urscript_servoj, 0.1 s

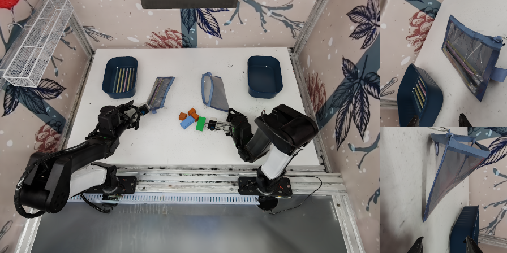R joints 33 95 7 66 22 -73, 309 -188 56, 92 13 -37, 38 -10 92, 39. L joints -13 60 10 30 1 57, 311 227 121, 90 -23 -36, -43 -46 -78, 37. Camera -198 -36 882, 47 3 -88, 1 -100 -2
servoj([0.5692, 1.6659, 0.1152, 1.1594, 0.3888, -1.2717]) # right
rq_move(144) # right
servoj([-0.2285, 1.0461, 0.1686, 0.5290, 0.0228, 1.0021]) # left
rq_move(151) # left

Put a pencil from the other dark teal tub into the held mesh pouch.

rq_move(141) # right
servoj([-0.2188, 1.0540, 0.1795, 0.4690, 0.0357, 0.9956]) # left
rq_move(149) # left
